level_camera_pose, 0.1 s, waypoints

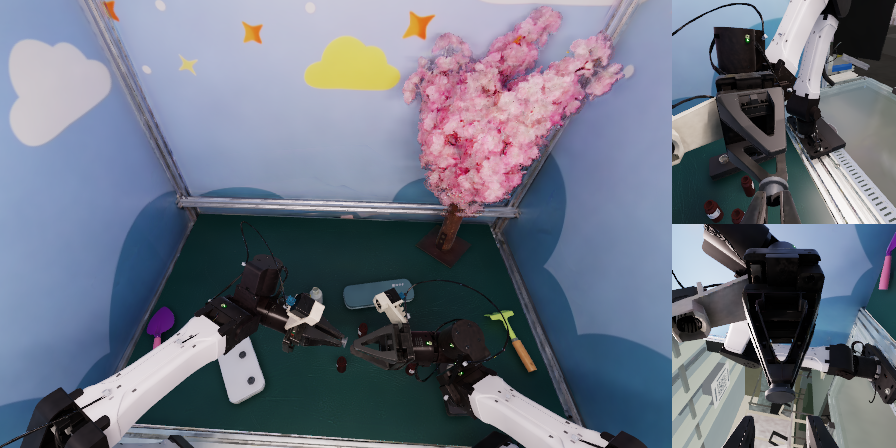R 42 582 227, -99 -10 -4, -11 99 13, 32. L 1 576 240, 93 16 -32, -34 7 -94, 10. Camera 860, 0 73 68, 100 0 0
R510645307401490496489599513032 L500644310593516468466507406010

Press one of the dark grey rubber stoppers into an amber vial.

R507645308401490493489599512033 L500644310593517469467508406000
